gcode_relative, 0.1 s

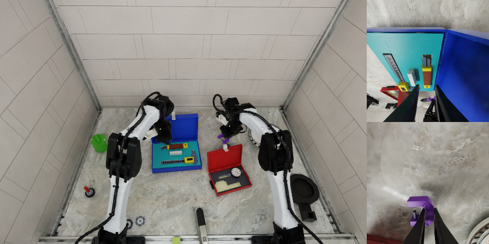R 500 -176 44, 16 10 -98, 51 -86 -1, 15. L 431 131 102, 2 -21 -98, 100 8 0, 31. Camera -122 66 886, 65 -1 -76, -1 -100 1

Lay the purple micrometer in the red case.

T1 G91 G1 X7.7 Y2.6 Z-0.4 A-0.8 B-0.6 C-1.3 S0.0
T2 G91 G1 X0.0 Y0.0 Z0.0 A0.0 B0.0 C0.0 S30.2
